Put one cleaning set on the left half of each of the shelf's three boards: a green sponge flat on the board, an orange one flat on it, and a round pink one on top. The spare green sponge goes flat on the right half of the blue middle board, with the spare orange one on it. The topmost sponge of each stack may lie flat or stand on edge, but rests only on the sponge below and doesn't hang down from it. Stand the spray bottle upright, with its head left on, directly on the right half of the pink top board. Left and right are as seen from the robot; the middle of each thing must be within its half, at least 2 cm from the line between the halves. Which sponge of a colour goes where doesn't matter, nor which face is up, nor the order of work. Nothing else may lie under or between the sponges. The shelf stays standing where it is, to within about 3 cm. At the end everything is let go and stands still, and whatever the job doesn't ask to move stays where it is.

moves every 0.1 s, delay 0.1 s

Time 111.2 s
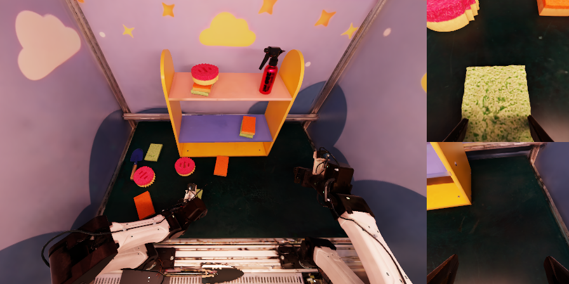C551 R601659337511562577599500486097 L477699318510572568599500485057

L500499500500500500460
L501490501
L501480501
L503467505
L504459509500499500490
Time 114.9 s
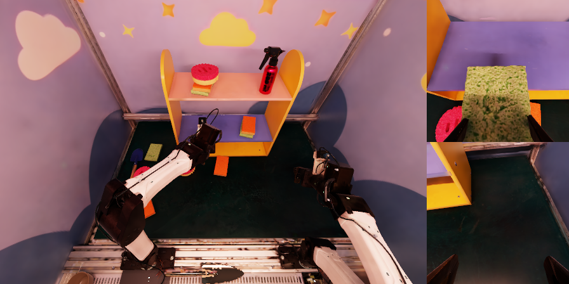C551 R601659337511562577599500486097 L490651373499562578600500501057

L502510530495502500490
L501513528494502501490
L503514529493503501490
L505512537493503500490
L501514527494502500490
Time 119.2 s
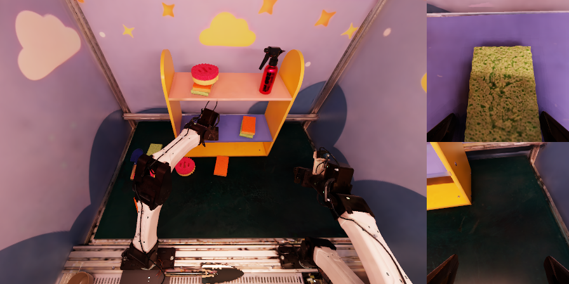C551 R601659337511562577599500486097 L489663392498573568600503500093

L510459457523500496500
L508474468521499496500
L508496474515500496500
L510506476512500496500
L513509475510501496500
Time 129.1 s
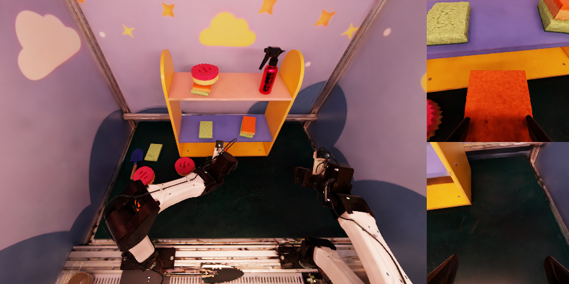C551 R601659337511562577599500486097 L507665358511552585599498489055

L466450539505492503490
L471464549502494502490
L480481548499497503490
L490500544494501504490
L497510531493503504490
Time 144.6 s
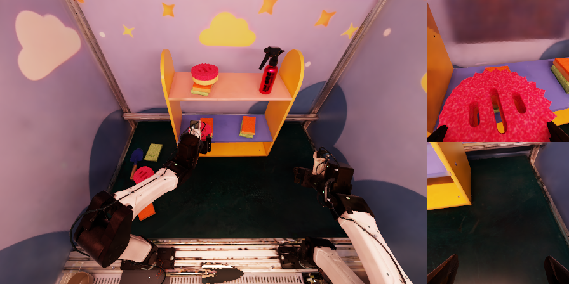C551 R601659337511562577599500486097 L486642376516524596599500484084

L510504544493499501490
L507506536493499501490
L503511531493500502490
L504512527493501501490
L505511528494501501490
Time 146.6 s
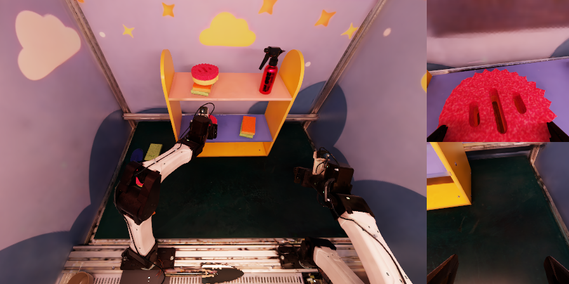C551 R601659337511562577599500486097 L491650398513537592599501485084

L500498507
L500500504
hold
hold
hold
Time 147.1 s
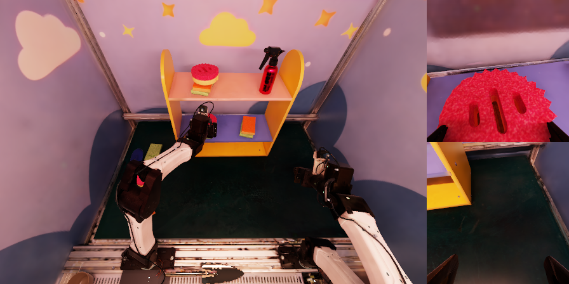C551 R601659337511562577599500486097 L491650400514537592599500485084

hold
hold
L500499500500500500514
L500499500500500500514
L500499500500500500513
hold
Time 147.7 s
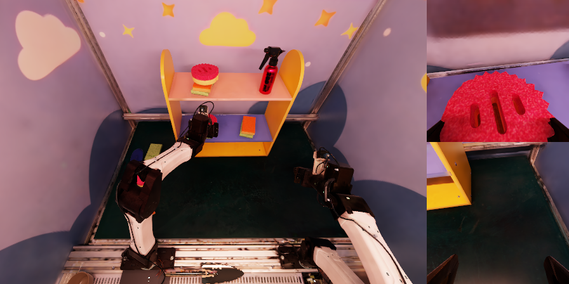C551 R601659337511562577599500486097 L491649400514537592599500485097

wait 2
L497496486
L494492472
L488493458498500500500
L483488451
L482485450
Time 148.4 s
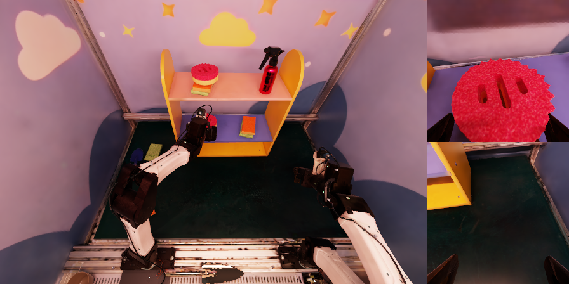C551 R601659337511562577599500486097 L487650392514539591599500485097

L488491463
L485500466498500500500
L480508466496500501500
L473513459495500501500
L480508467496500501500
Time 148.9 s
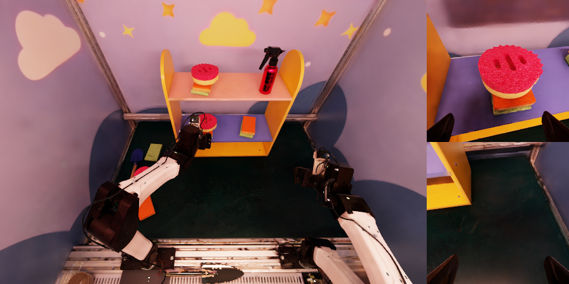C551 R601659337511562577599500486097 L482648380515539591599500484097

L475510472495500501500
L470515475493500501500
L462524471490500502500
L471520475491501502500
L473521479491502503500
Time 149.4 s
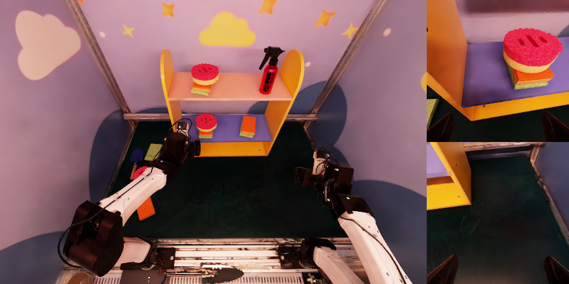C551 R601659337511562577599500486097 L470650372512544589599498487097

L472524482490503503500
L463530481488502504500
L471525483489502504500
L475524486489504503488
L474525489488504503488
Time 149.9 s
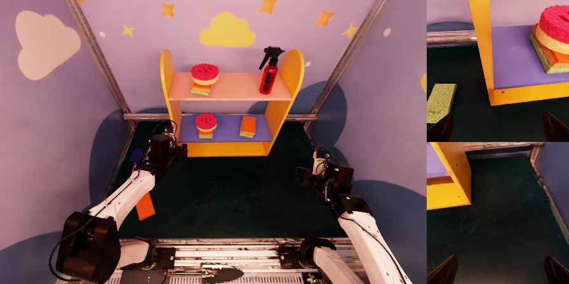C551 R601659337511562577599500486097 L456656369509552585600499490095

L468528492486504503494
L474525493488503503500
L479525499487504502500
L480523504486505502500
L474524509485504502500
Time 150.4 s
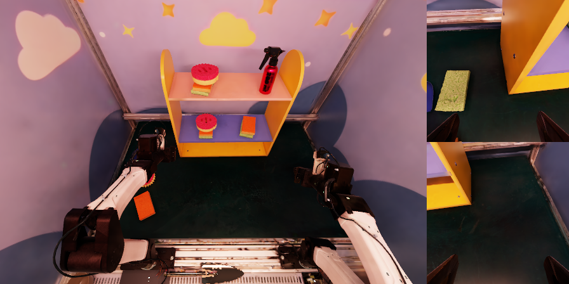C551 R601659337511562577599500486097 L443663369507562578600500491086

L479521505487503502500
L482523505486504502500
L484524509485504502500
L480525516483504501500
L483523508486503501500
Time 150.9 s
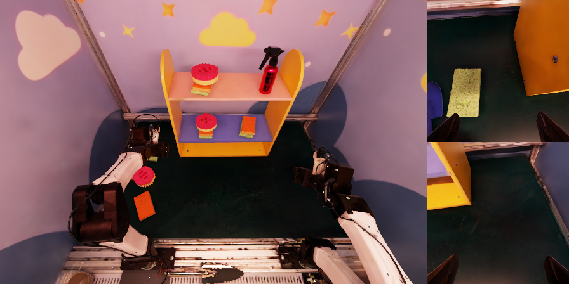C551 R601659337511562577599500486097 L432669378506572569600501491086

L485524507484503501500
L488525509483503501500
L487525518482503501500
L484529516481501501500
L486530510481501500500
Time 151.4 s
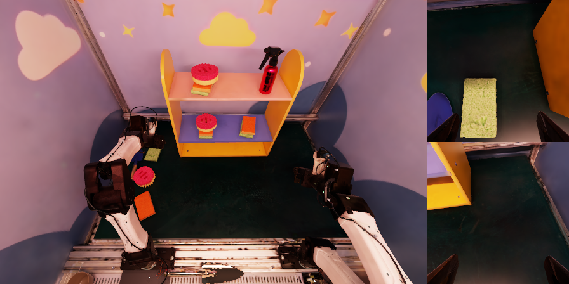C551 R601659337511562577599500486097 L424675390504581559600501491086

L489528504481501501500
L494522495484501501500
L496521491486501501500
L497521489487501501500
L496521493488500501500
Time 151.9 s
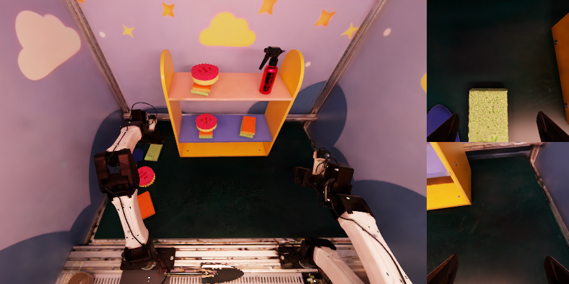C551 R601659337511562577599500486097 L419681397504587549600500490086

L495521493489500501500
L496520491489500501500
L496517490490500501500
L497515491491501501500
L497516491491501501500
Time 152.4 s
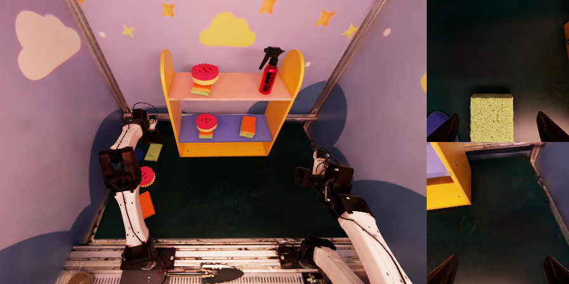C551 R601659337511562577599500486097 L418685400504589545600500491086

L498516491491500501500
L499515489491500501500
L500512487492500500500
L500510487492500500500
L500509487493501500500
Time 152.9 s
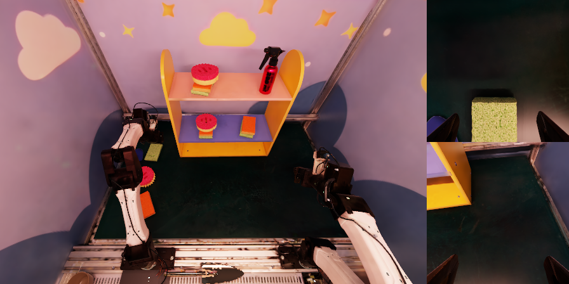C551 R601659337511562577599500486097 L417687401504590543600500491086

L500509488493501500500
L501511487493501500500
L501510488494500500500
L501507492496500500500
L500505495
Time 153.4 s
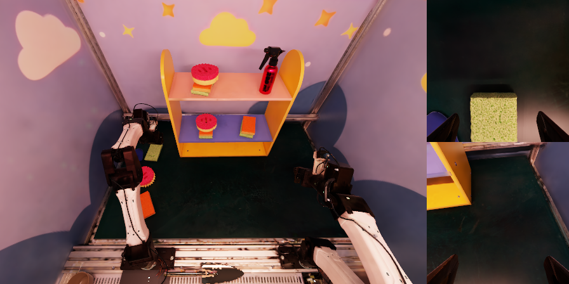C551 R601659337511562577599500486097 L417688399504592539600500491086

L501504496
L500503497
L501503498
L500502498
L500501499
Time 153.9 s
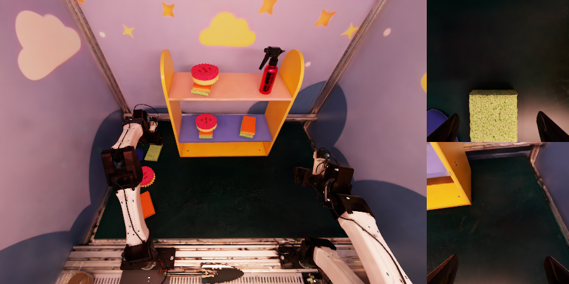C551 R601659337511562577599500486097 L417689398504593537600500490086

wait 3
L500498501
L500498501
L500498501
L500498501
L500498501
L501506501
L501513501
L502516501
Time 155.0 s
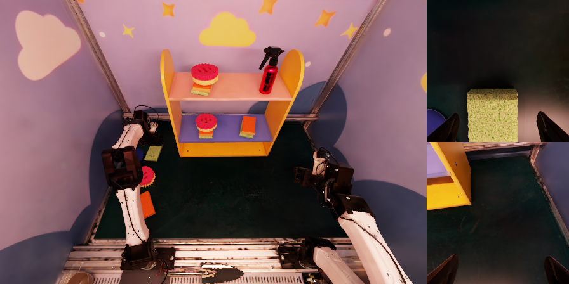C551 R601659337511562577599500486097 L417691397504593536600499490086

L501513504
L501509507503501501500
L501505507
L501507505
L502509504
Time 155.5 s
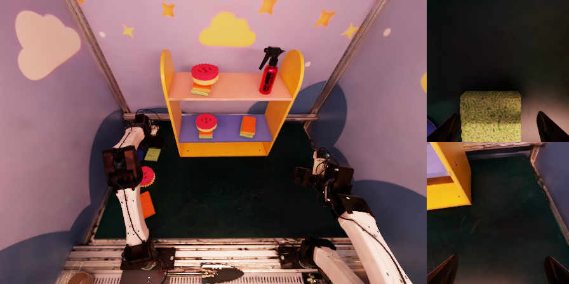C551 R601659337511562577599500486097 L417695397504593537600500490086

L502512503
L502512503
L501512503
L501510503
L501509503
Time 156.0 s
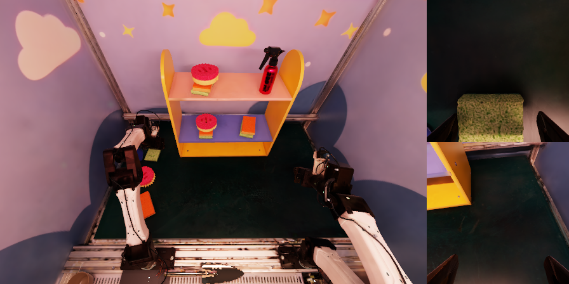C551 R601659337511562577599500486097 L417697397504593537600500490086

L502508502
L502507502
L502507501
L501507501
L501506501
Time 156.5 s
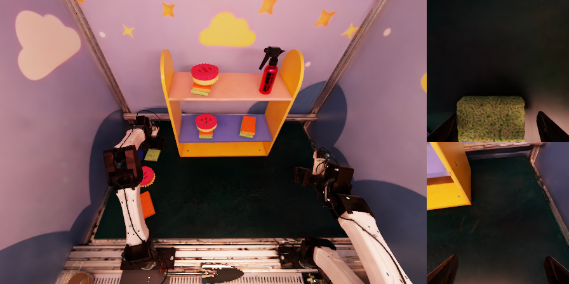C551 R601659337511562577599500486097 L417698397504593538600500490086

L501504500
hold
hold
hold
hold
L500499500500500500460
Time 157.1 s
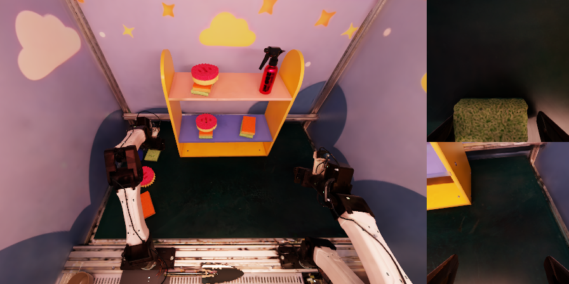C551 R601659337511562577599500486097 L417700397504593537600500490086

L500499500500500500460
L500499500500500500460
L500499500500500500460
L500499500500500500460
L500499500500500500460
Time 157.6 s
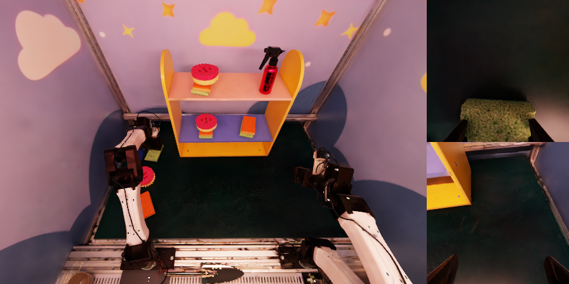C551 R601659337511562577599500486097 L417700398504593537600500490058

L501491500
L501483500
L507472500500498500490
L512462500
L512466501
L510471500
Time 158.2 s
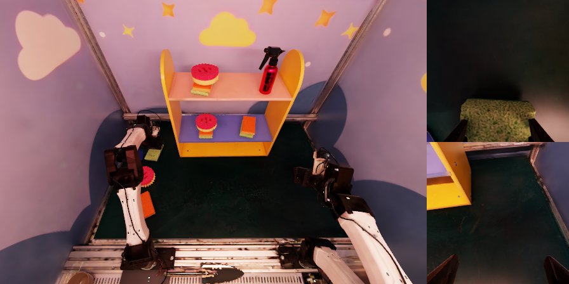C551 R601659337511562577599500486097 L418697397503593535600500490058

L504474500502497500490
L501473502503497500490
L500473503504497500490
L501472504505498500490
L501475504505498500490
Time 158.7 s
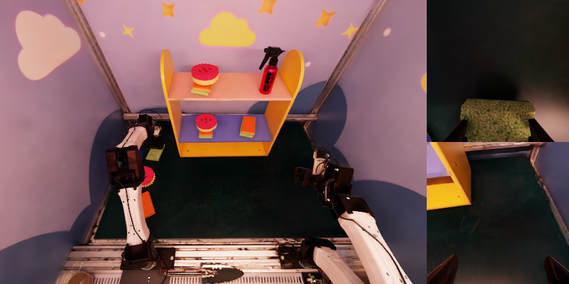C551 R601659337511562577599500486097 L420696396503594534600500491057

L501481504504499500490
L501491503
hold
L501506498
L501506498
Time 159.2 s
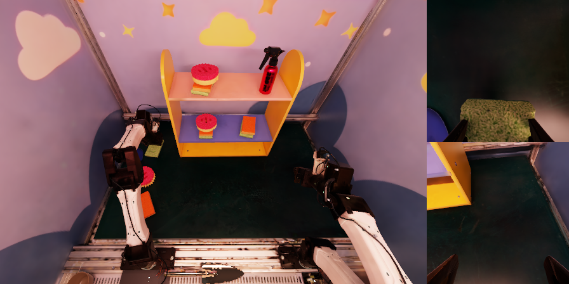C551 R601659337511562577599500486097 L420689398502592538600501493057

L500506499
L500506499
L500506499
L500506499
L500506499
L500506499
L500505499
L508503494498497500490
L515500489498493500490
L514507489499493500490
L508505495502494500490
L498500504505495501490
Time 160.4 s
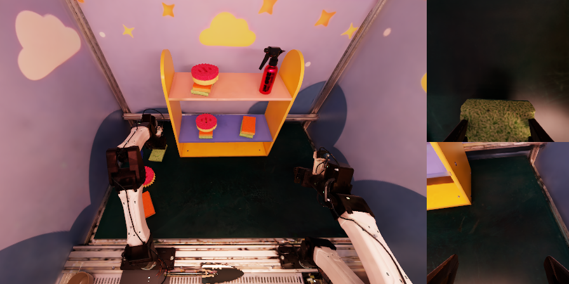C551 R601659337511562577599500486097 L425695393503595532600499495057

L494496508507496501490
L493495508507496502490
L494494506505497501490
L494493506505498501490
L495493507505498501490
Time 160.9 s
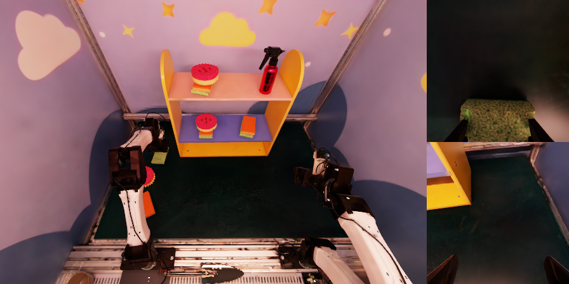C551 R601659337511562577599500486097 L426699393502594533600499498057

L495497506505498501490
L495499504504498501490
L495500504503498501490
L495497504503498501490
L495497503502498501490
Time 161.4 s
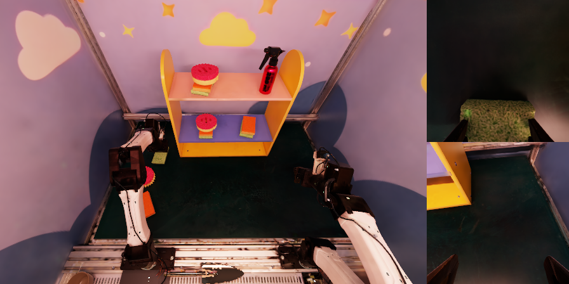C551 R601659337511562577599500486097 L426700394501594535600499498057

L495497502
L495497502
L496497502
L495497502
L496497501
L496498501
L497498501
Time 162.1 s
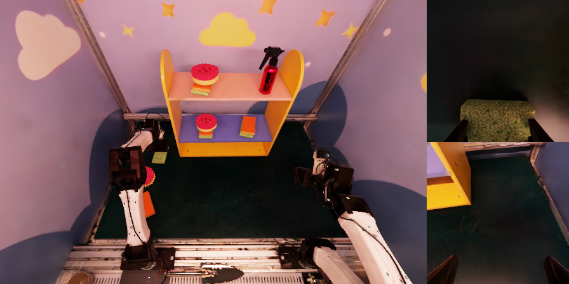C551 R601659337511562577599500486097 L425700394501593536600500499057

L497498500
L498498500
L499498499
L499498499
L500498499
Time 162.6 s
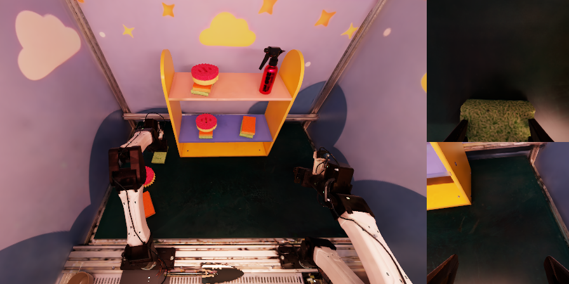C551 R601659337511562577599500486097 L425700394500593536600500499057

L500498499
L500498499
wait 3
L500499500500500500537
L500499500500500500537
L501499500500501500530
hold
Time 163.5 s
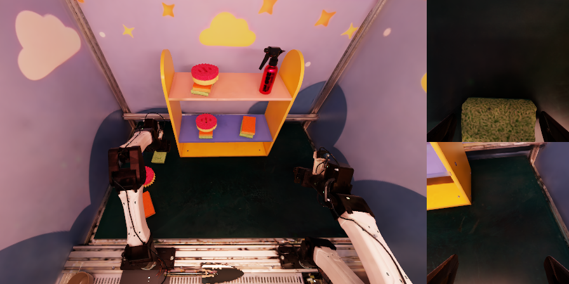C551 R601659337511562577599500486097 L424700394500593537600501500092

hold
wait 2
L501486493500500499500
L501473487
L501458472502497500500
L500450462503495500500
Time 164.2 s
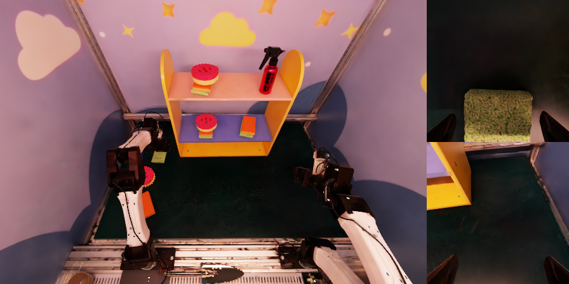C551 R601659337511562577599500486097 L424696392499593537600501500093

L500460456503494500500
L499473459503492500500
L498487460502491500500
L497498474501493500500
L497498477503493500500
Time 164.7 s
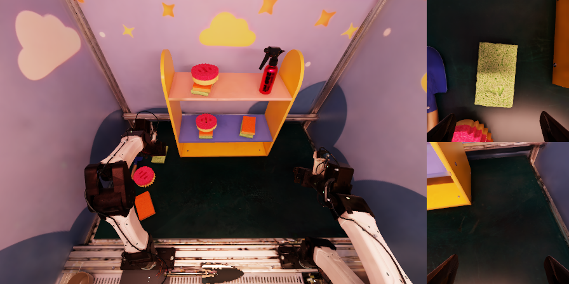C551 R601659337511562577599500486097 L426680373497592540600500506093

L497497475504492500500
L497498465504491500500
L497496477505492501500
L496497479506492501500
L497500477505491501500
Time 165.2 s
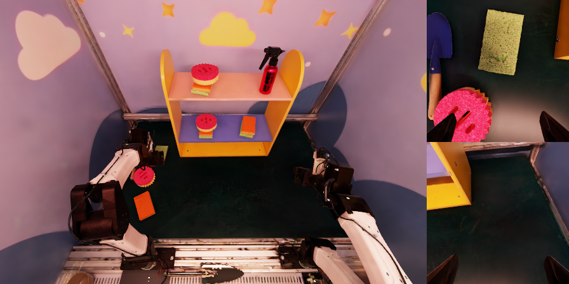C551 R601659337511562577599500486097 L426678358494591542599500514093

L498504467504490501500
L497501477504492501500
L497501478505492501500
L498503476504492501500
L499506466503491501500
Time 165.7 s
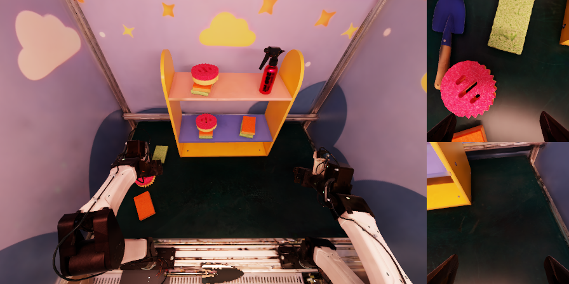C551 R601659337511562577599500486097 L426678345490589545597500523093

L498504476503492501500
L498505475503492501500
L498508470502491501500
L499510461501491502500
L499507472501493501500
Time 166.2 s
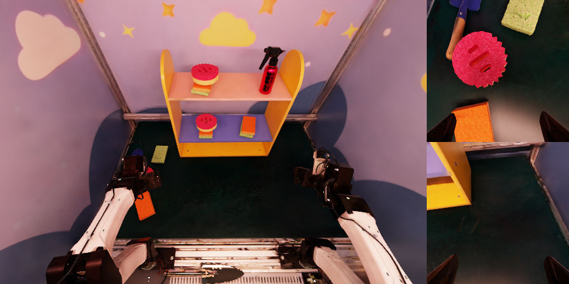C551 R601659337511562577599500486097 L425678330484586548595499532093

L499508471500493501500
L498512467498492501500
L499514462498491501500
L499512467498492501500
L497515474497493501500
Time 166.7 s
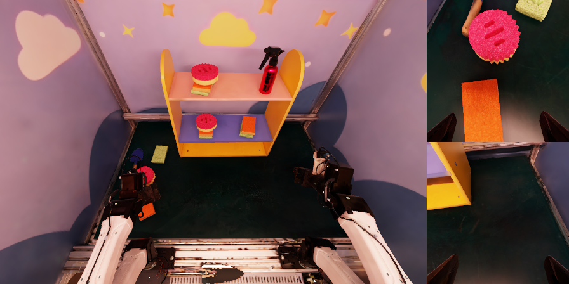C551 R601659337511562577599500486097 L426679317479583552592498540093

L496518479496494501500
L496519482495494501500
L496516485496495501500
L496512489497496501500
L497511491498497501500
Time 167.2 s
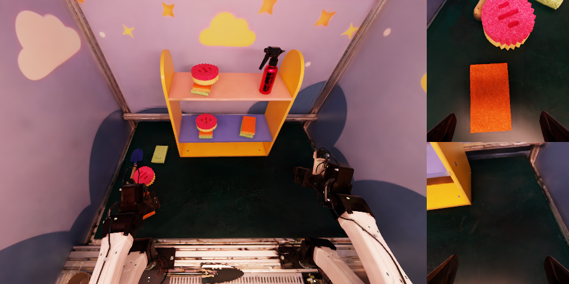C551 R601659337511562577599500486097 L425683310476582551589498545093

L497511492497497501500
L497511492497497501500
L496510492497497502500
L496509493497497501500
L497507495497497501500
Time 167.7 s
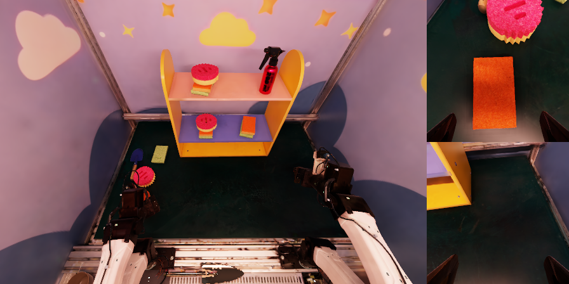C551 R601659337511562577599500486097 L425685307474582552588498547093

L498505497497498501500
L498505498497498501500
L498505499497499501500
L498505499497499501500
L499504499
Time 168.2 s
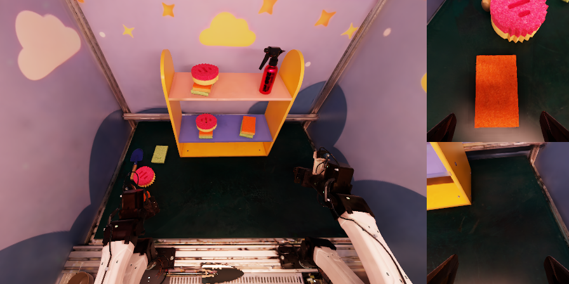C551 R601659337511562577599500486097 L424686306473582551588499548093

L499503500
hold
hold
hold
L500499502
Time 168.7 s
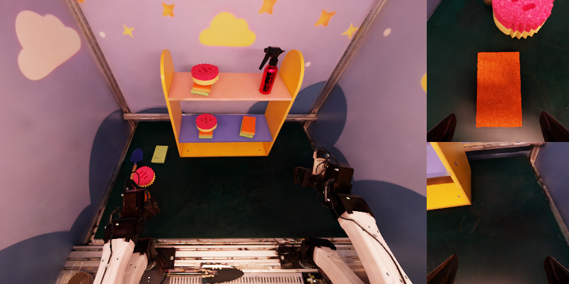C551 R601659337511562577599500486097 L424687305472583548587501549093

L500499502
L500499502
L500499502
hold
hold
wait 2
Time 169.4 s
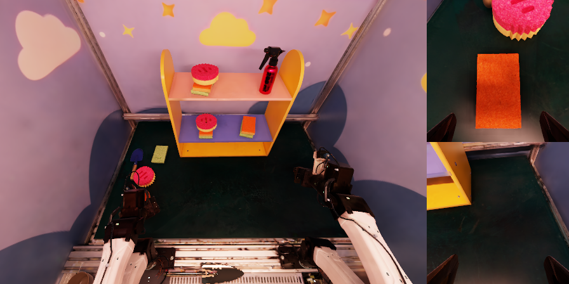C551 R601659337511562577599500486097 L424687306472583549587500549093

L497509506
L495517511
L494521513
L495516515
L497508518505502500500
L498505518506503500500
